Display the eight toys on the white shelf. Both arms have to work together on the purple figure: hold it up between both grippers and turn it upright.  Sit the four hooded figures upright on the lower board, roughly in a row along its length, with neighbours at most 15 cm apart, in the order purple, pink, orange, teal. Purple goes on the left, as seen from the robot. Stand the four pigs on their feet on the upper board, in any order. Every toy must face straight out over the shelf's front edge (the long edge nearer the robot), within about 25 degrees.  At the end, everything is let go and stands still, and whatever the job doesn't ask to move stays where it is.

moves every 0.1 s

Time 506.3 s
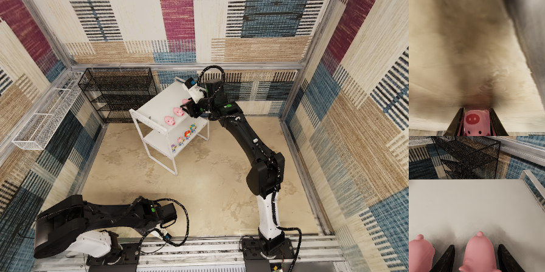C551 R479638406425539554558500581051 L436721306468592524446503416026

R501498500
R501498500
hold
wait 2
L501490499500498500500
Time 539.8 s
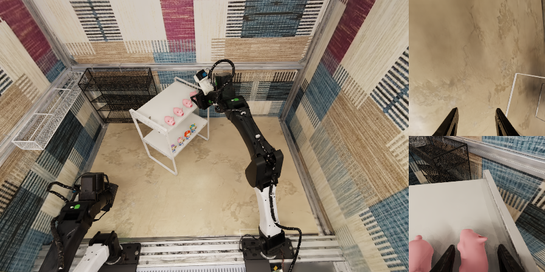C551 R490637419432538562568502573050 L403690329484579559526446580042

R498500499500500500494
R498501499500500500488
R498501500500500500488
R499501500500500500488
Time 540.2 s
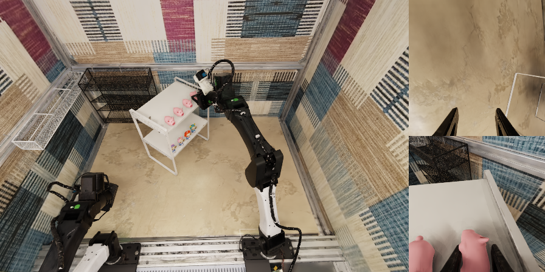C551 R489637418432538562568502573034 L404690329484579559526446580042

R500501500500500500488
R500500500500500500488
R500500500500500500488
R500501500500500500488
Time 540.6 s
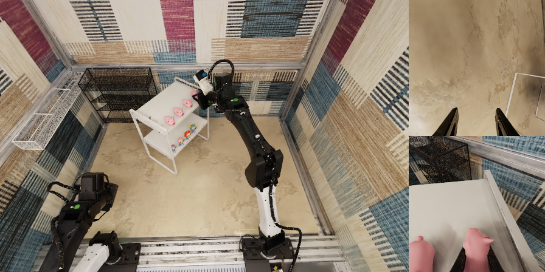C551 R489637418432538562568502573021 L404690329484579559526446580042

R500501500500500500489
R500501500500500500489
R500501500500500500494
R500501500500500500494
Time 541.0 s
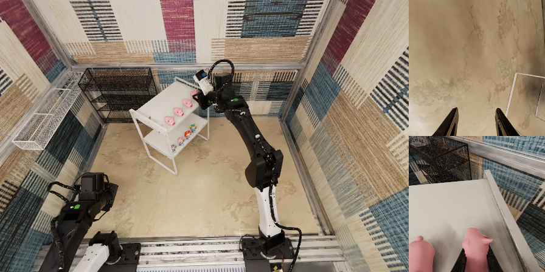C551 R489637418432538562568502573020 L404690329484579559526446580042

R500501500500500500494
R500500500501500500504
hold
hold
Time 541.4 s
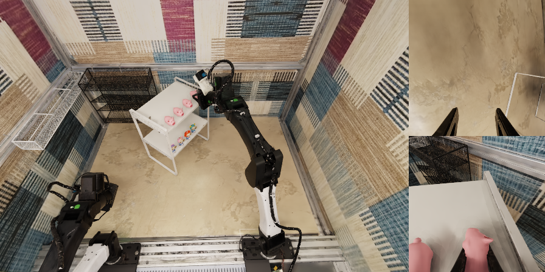C551 R489637419432537563568501573021 L404690329484579559526446580042

R501500498
R501500498
R501500498
R501500498
R501500498
R501500498
R501500498
R501500498
R501500498
R506491494
R510482489
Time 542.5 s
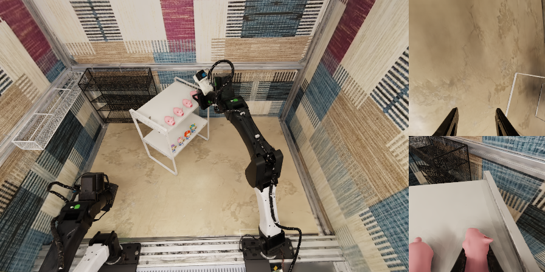C551 R489637418432538562568502573021 L404690329484579559526446580042

R519475482
R526467476
R527463475503499501500
R518461470508498502500
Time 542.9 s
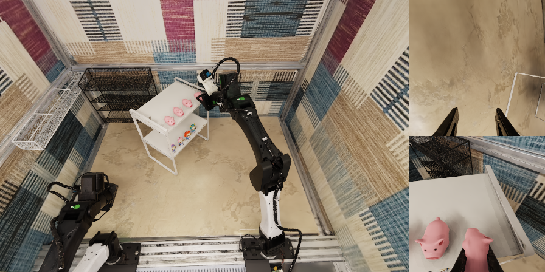C551 R495632411433542561569503572021 L404690329484579559526446580042

R505465467512496503500
R487475466515494504500
R471472471520493506500
R471470484521494506500
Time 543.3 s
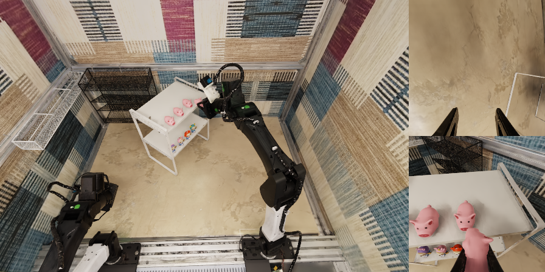C551 R493632398431541559565501576021 L404690329484579559526446580042

R473468488522496507500
R477468488522497508500
R477469483522498508500
R475466480522497509500
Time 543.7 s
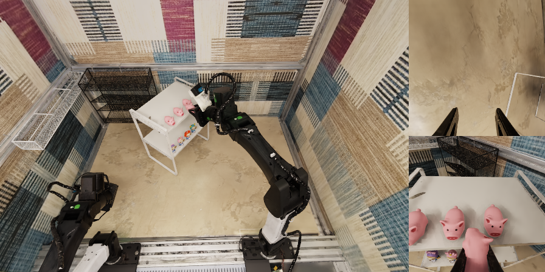C551 R485633391427535559561495579021 L404690329484579559526446580042

R477463481522498510500
R480464482521499511500
R482466483520500511500
R483468482519501511500
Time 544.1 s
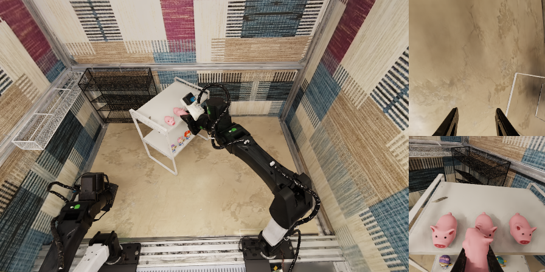C551 R478632382424526560559489580021 L404690329484579559526446580042

R484467482518501512500
R485467482518502512500
R486466481517502513500
R486466481516503513500
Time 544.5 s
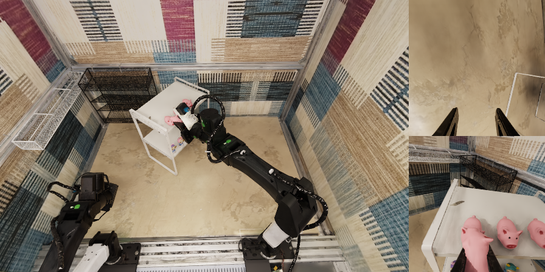C551 R472632374423519561559485580021 L404690329484579559526446580042

R487466480515503514500
R487465481514504514500
R488466482512505515500
R490466485511506515500
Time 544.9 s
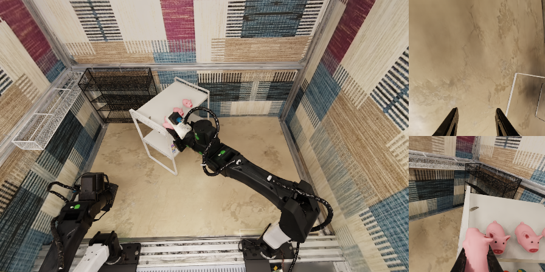C551 R467631366423512562560482578021 L404690329484579559526446580042

R493467489509506515500
R494470491508505514500
R496471494507506513500
R498471496506505513500
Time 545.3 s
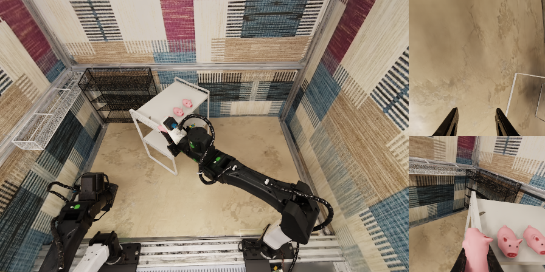C551 R463630362424507565563482576021 L404690329484579559526446580042

R498472496505505512500
R498474497505504512500
R497476496505504512500
R497477496505504511500
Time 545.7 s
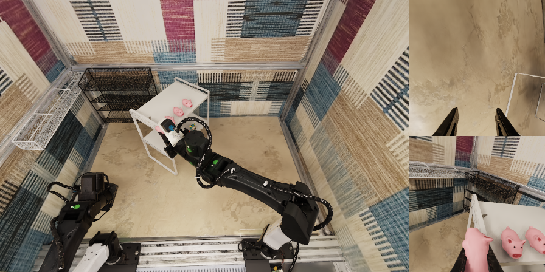C551 R461629359426505567566483574021 L404690329484579559526446580042

R499478498505503511500
R501478501505502510500
R502478503504502510500
R501478502504501510500
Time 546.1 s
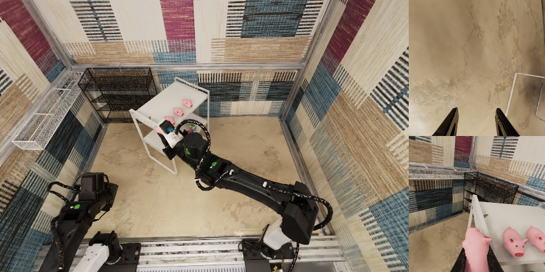C551 R461629359427504568567484572021 L404690329484579559526446580042

R501478502504501510500
R501478502505501509500
R501479501505501508500
R500483501504500507500
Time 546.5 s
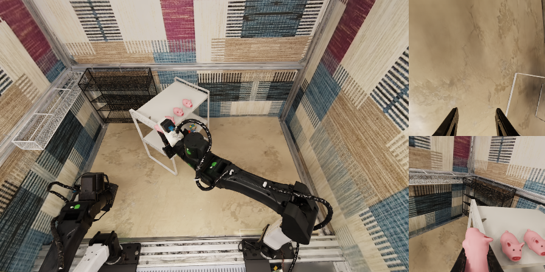C551 R461626359428500569568485572021 L404690329484579559526446580042

R500487501503500505500
R500492501502500503500
R500496501
hold
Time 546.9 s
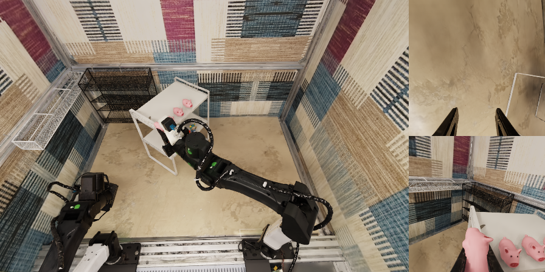C551 R461623359428495569569487571021 L404690329484579559526446580042

hold
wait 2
R490507494497504501500
R481512487495508503500
R475526486492511502500
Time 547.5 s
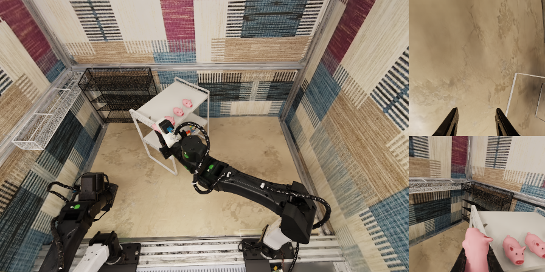C551 R458625356430496571571489569021 L404690329484579559526446580042

R476536493490513500500
R485536503490515500500
R492535510490515499500
R494534511491514499500
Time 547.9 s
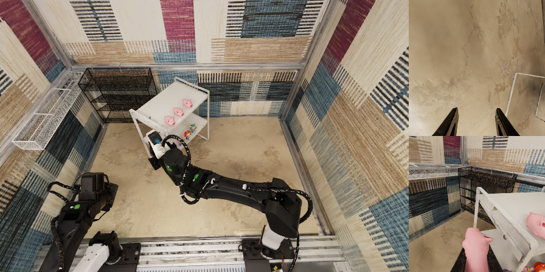C551 R452638355439505579579493561021 L404690329484579559526446580042

R494537511491513498500
R495532508493509497500
R494536507492508496500
R494539507492508495500
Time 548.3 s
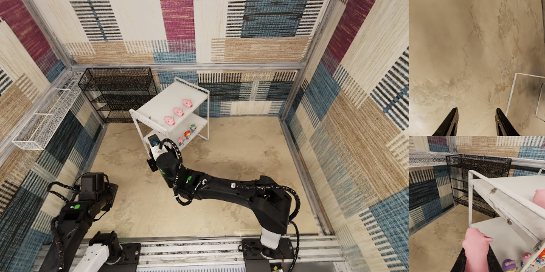C551 R451647358447511584584496554021 L404690329484579559526446580042

R493546507491509494500
R494541505492507494500
R494544504492507493500
R493543504492507494500
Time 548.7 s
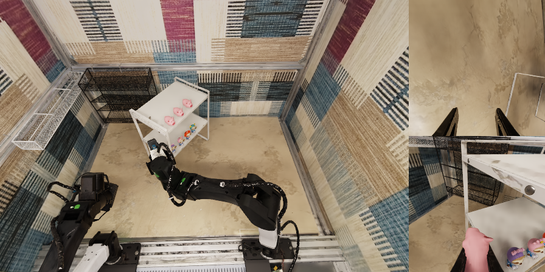C551 R449659360454519587588497547021 L404690329484579559526446580042

R491547504491508494500
R493541502492506494500
R493544500492507494500
R492544498493507495500
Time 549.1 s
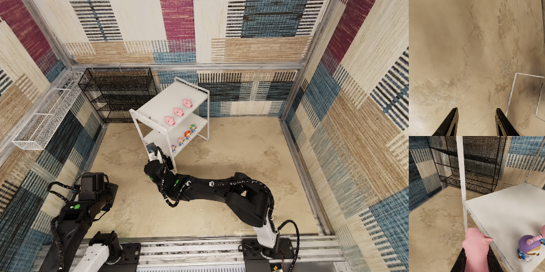C551 R446670362460526588591497542021 L404690329484579559526446580042

R488548498492508496500
R491543497493507495500
R492544495494507495500
R491544493494508496500
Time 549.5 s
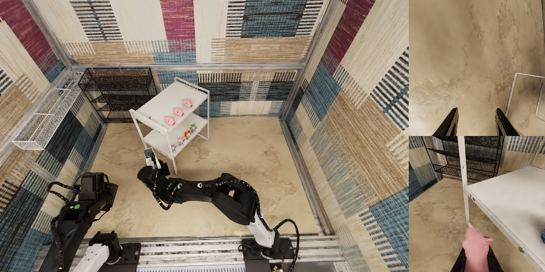C551 R442682361466531589593499536021 L404690329484579559526446580042

R488547491494509496500
R491542491495507495500
R494544490496507495500
R495544489496508495500
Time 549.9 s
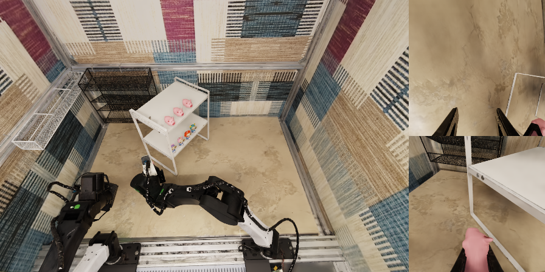C551 R437692359471534589595501531021 L404690329484579559526446580042

R491547488497509496500
R494541489497507495500
R498543487498507495500
R500541488498507495500
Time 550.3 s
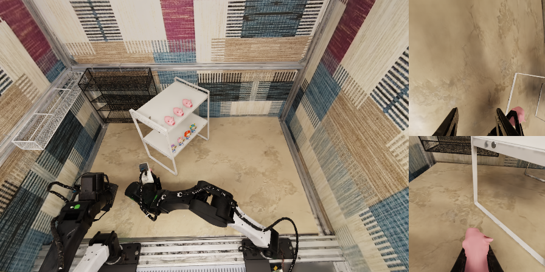C551 R433703356475536590597503526021 L404690329484579559526446580042

R499539490499507496500
R501533491499505495500
R504531492499504494500
R506527494499504494500
